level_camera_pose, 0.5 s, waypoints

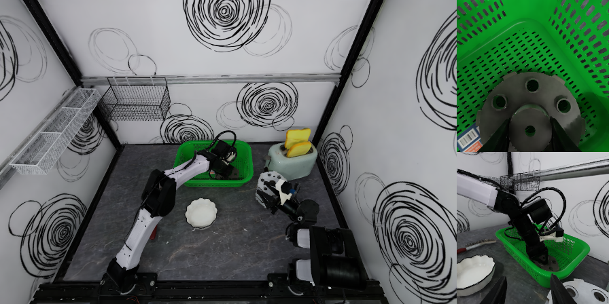R 129 686 434, -76 -9 64, 65 -2 76, 47. L -16 841 636, 29 87 40, 81 0 -59, 43. Camera 882, -1 74 67, 100 1 0
R532672359424491564565498576047 L496710409529587540581500441043

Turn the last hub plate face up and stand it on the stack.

R510674354416495553534419547047 L486664397531574559589498455000
